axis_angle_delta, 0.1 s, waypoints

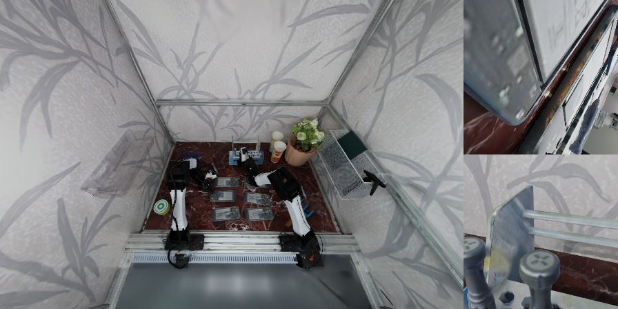R 531 -8 117, 95 28 -9, 29 -96 1, 13. L 287 189 21, -47 -69 -55, -16 -54 82, 4. Camera -111 53 895, 63 1 -77, 1 -100 0

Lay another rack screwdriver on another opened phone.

right position: 0.0 -0.1 4.3; rotation: 0.81 -0.58 -0.03 0.5; gripper: 0.7
left position: 0.2 0.1 -0.5; rotation: 0.73 -0.53 -0.43 1.4; gripper: 0.4
